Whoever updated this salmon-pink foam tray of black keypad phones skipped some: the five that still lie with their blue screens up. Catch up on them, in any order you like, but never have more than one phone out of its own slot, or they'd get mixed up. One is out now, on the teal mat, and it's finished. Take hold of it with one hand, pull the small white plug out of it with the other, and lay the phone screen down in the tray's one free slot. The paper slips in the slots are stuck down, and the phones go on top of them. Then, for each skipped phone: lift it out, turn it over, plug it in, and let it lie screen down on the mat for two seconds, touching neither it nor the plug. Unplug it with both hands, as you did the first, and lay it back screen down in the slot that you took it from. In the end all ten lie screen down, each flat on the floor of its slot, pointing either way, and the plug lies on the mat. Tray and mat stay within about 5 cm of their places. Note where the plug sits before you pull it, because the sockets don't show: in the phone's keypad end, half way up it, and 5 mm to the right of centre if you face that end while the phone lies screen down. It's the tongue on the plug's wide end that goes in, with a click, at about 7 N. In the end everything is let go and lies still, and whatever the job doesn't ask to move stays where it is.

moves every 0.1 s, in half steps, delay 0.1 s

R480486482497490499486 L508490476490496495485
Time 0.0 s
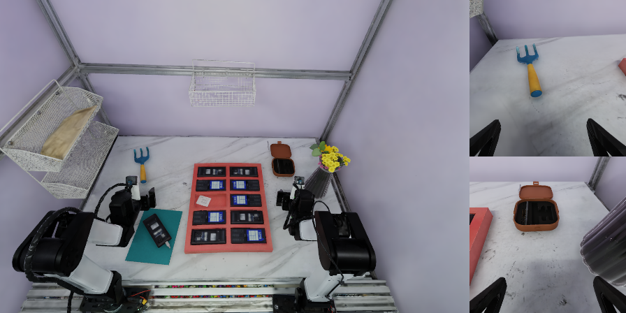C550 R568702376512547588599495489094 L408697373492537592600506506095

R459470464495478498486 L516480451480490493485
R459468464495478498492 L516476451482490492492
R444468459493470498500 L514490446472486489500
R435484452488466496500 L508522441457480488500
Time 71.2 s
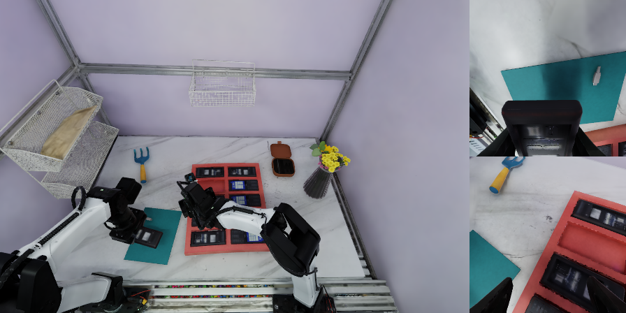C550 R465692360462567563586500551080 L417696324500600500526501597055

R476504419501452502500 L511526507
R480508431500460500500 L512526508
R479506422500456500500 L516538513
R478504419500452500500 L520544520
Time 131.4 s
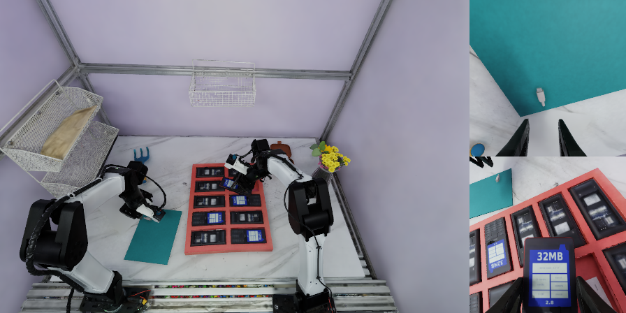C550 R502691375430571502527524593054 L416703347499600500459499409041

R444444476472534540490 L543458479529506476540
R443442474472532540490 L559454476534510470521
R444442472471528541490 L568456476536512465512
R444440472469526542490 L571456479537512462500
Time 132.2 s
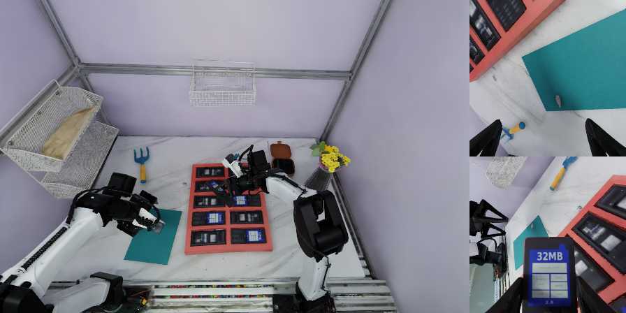C550 R488680364411546505538566565054 L429686338524591535456542421092

R447434469464510541490 L572448488538510460500
R449434466464508539490 L572446488540510459500
R449430466464504539490 L571442490540508459500
R451430467464502539490 L572440492540508459500
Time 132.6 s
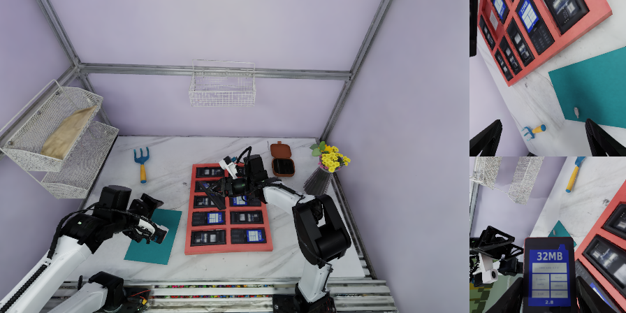C550 R481675358405531501528585544054 L439677334540576551460565435092

R453430466463498538490 L571436495540508459500
R454430464462496536490 L567434496542506458500
R455430461463494533490 L563430498545504460500
R457434461460492530490 L560426501545502460500
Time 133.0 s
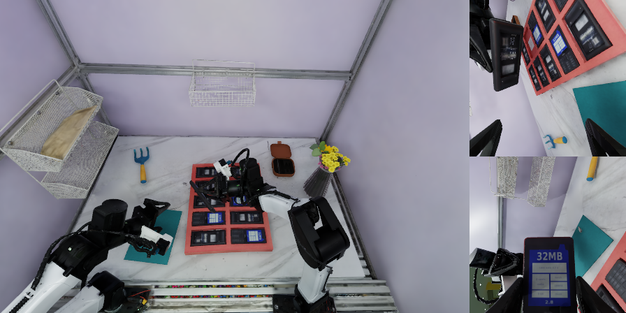C550 R473668352401516495515596522054 L449668329557555560469583454092

R457438461459490526490 L559422503545500460500
R457444461458488524490 L556418507546498457500
R460456462459488522490 L552424514541496461500
R461468465460488517490 L549428522535494463500
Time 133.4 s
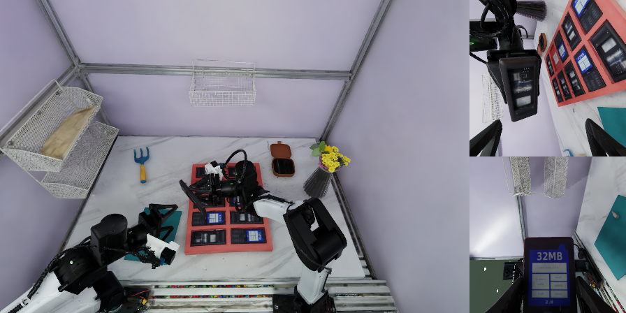C550 R466658345401503486503600500054 L458661325568534564479594472092

R475480479473494512490 L546440536527492469500
R488488492486500509490 L542456542521492475500
R496494501497504508490 L531470537514492480500
R500500504503504507490 L527472531513494482500
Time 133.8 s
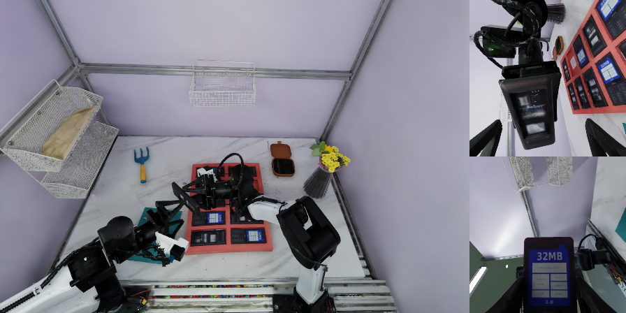C550 R463655341402496481499599483054 L465657328570522567487597481092

R500504504505504507490 L523472526511496483500
R498506505507506506490 L522476524510498486500
R500508504506504504490 L521480522508498486500
R499504503505504502490 L515478516508498486500
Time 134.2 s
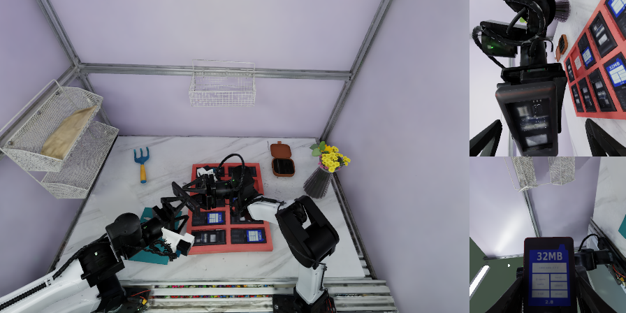C550 R463655341402494481498599483054 L468656331570520569489598483092

L515476516508498486500
L515476516508498486500
L518478519506498487500
L516480515507500489500
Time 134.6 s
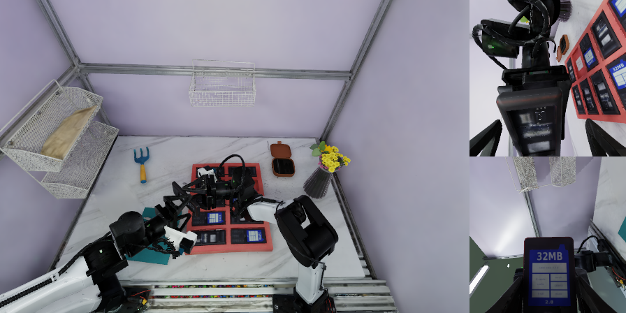C550 R463655342402494482496599485054 L470657333570519569489598483092

L511474513508500486500
L508468510508498486500
L505466509510498486500
L505468509508498486500
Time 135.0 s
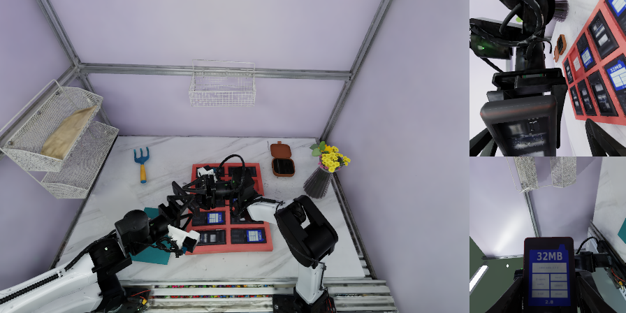C550 R463655342402494483496599486054 L471659334570521568488598482092

L505468509508498486460
L505474507507498489460
L504478505505498492467
R501496504 L501492504502500495485
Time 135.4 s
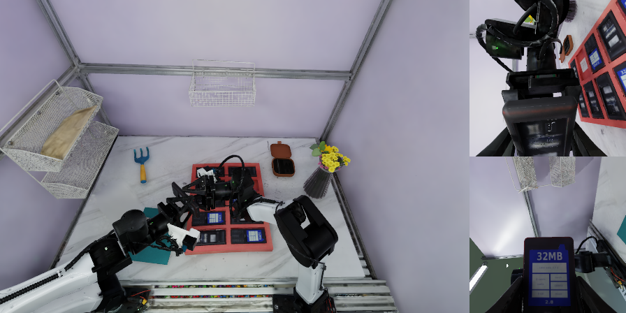C550 R462656341402494482497599486054 L471655334570516569492599485056

R501496502 L501490502502500495485
R501496502 L501490502502500495485
R501496502 L501490502
L501494502
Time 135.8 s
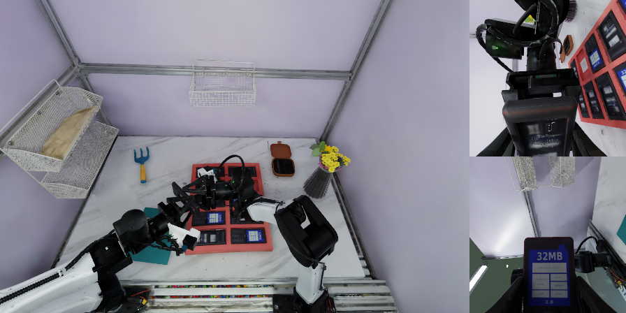C550 R463656342402494483497599486054 L472655335570516569492599485055

R500496500 L501494502
R497496499 L500496500
R497496499 L500496500
R497496499 L500496500
R499496498 L500496500
R500496500 L500496500
R500496500 L500496500
R497496499 L500496500
R499496498 L500496500
L500496500
R500496500
R500496500 L500496500
R499496498
hold
L500496500
R500496500
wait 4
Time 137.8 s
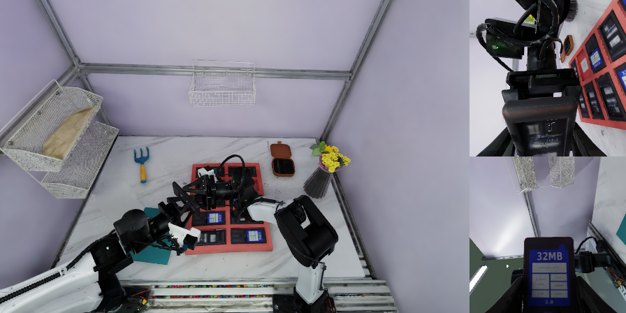C550 R463656342402494483497599485054 L472655335570516569493599485055

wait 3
R499498498500500500527
R499498498501500502527
R500500500500500500519 L499504498
R504504505 L497526499496500512490
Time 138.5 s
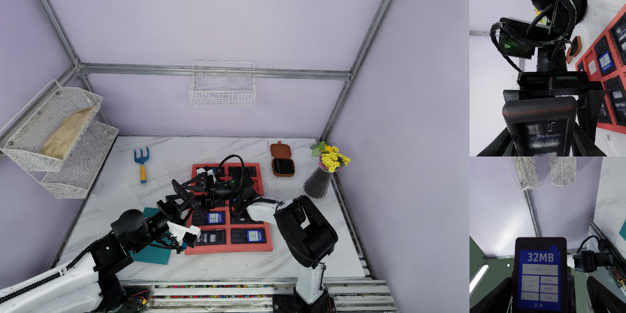C550 R462655341402493482496599485080 L472651335571509570499599488055

R505508507 L497532499495500515490
R505508507 L499532498495502515490
R504508505 L499530496495502515490
R503508503 L497528499496500512490
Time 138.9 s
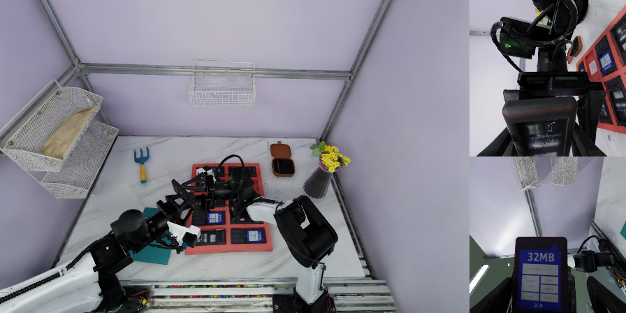C550 R462654341402493482496599485080 L472652335571510570498599487055

R513508512 L491518493497500508490
R523508521 L484510487
R532514522506502498500 L474512482494500507490
R535520519509500496500 L467520480489500511490
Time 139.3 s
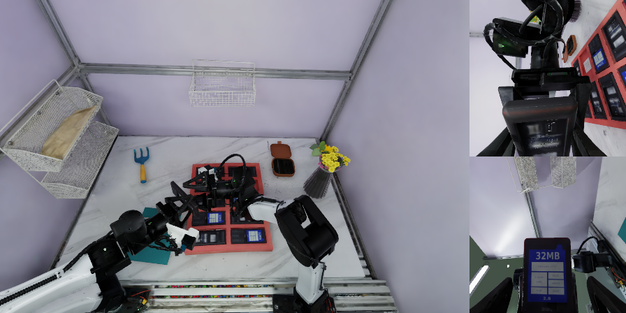C550 R464655343402494483496599485080 L470653334570513570495599486055

R530532499519500495500 L460540485478498521490
R529542481526500490500 L459554488470500528490
R526550462534502487500 L457562488461502534490
R527548453541502484500 L455560487460502534490
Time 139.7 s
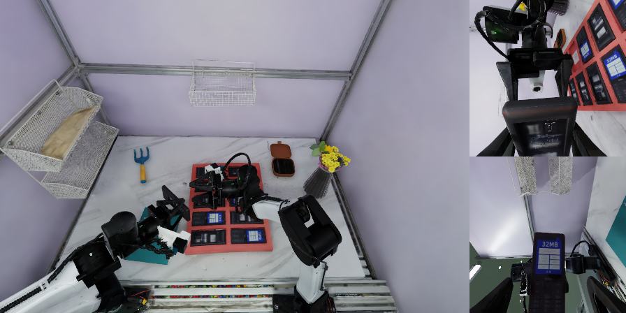C550 R468658345401497486498600495080 L463657332566525571487597478055

R525550454547504484500 L456566485456504536490
R524556457548504480500 L454572481452506537490
R524566457547504478500 L454574481450506538490
R522568457548504473500 L455574478450508538490
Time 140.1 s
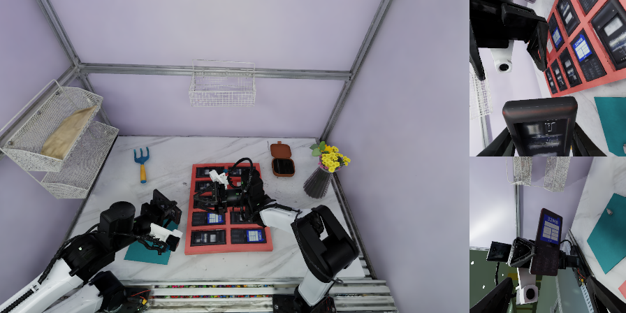C550 R473662339401507489505598518080 L454665333557549566472587459055

R521570454547502472500 L456570474452508537490
R520568452547500472500 L456568474451508535490
R523568453546498470500 L454564475453508535490
R524570455546498468500 L452562475453506535490
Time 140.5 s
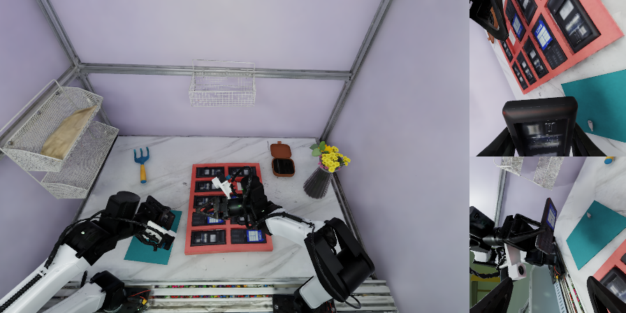C550 R476669333402520495516589542080 L446676332544573552457568440055

R524568455547496465500 L452560475455506534490
R524568455545494466500 L450556476455506534490
R524566457545492466500 L447556477455504534490
R527568458544492464500 L444554481456502536490
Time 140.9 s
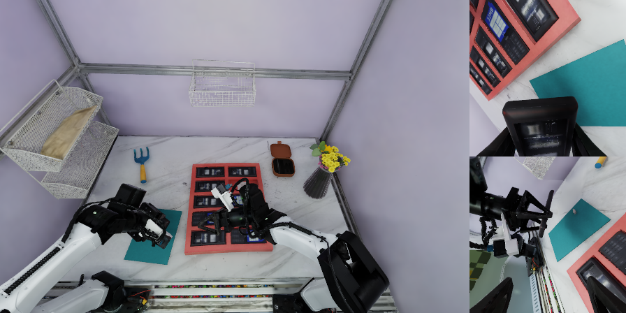C550 R478675327406534500527573563080 L438687331529590532447543427055

R527566458542490463500 L442554481456502536490
R528564460542490463500 L441554480457502538490
R528562460542488463500 L444548481460502534490
R530564461542488463500 L447544479461502534490
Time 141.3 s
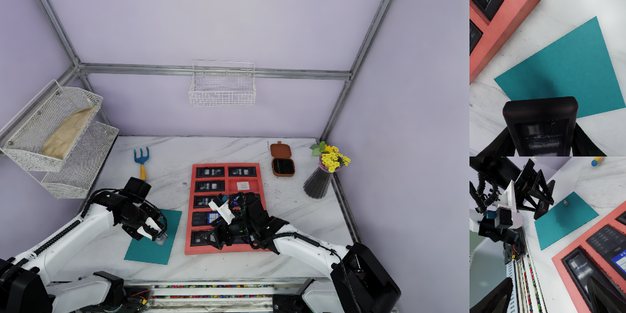C550 R481681321412548506533552579080 L430696331512598514442518421055

R530564461539486462500 L461526481470478522490
R529562463539484462500 L476512481479456512490
R530560465537484462500 L487500482487416505490
R530560465537484462500 L492498484488382502490
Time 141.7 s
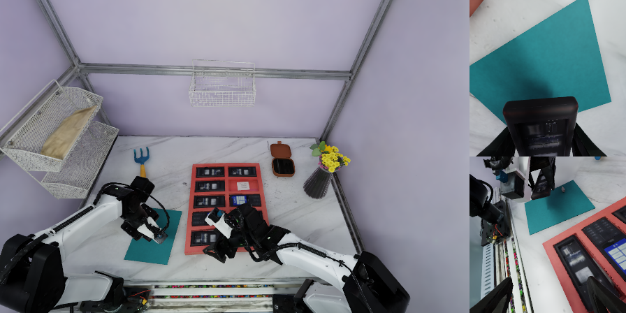C550 R484687316420559512533527590080 L425700330502600503450504414055

R530556467533484464500 L494498483489358500490
R530552472532484466500 L494496485489344500490
R525542482521490475500 L494498485489338500490
R521534488511496483500 L494498485489336500490
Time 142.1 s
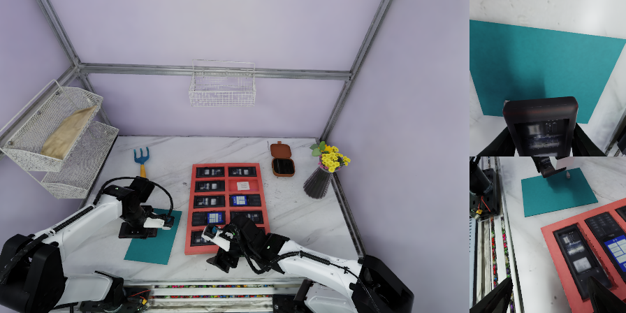C550 R486692311428568517527505596080 L425700330501600503510503401055

R514524492502500489500 L495498487489334500490
R511520489499500492500 L495498487491334499490
R508518488496498495500 L495498487491334499490
R506516487496498495500 L495498487491334499490
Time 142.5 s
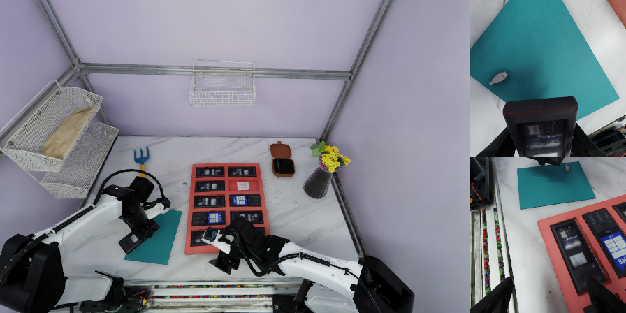C550 R488693312431570520527499596080 L424700330501600503577502436055

R507516489 L495498487491332499490
R505512490 L497498486491332499490
R502508495 L497498486491332499490
R500504496 L497498486491332499490
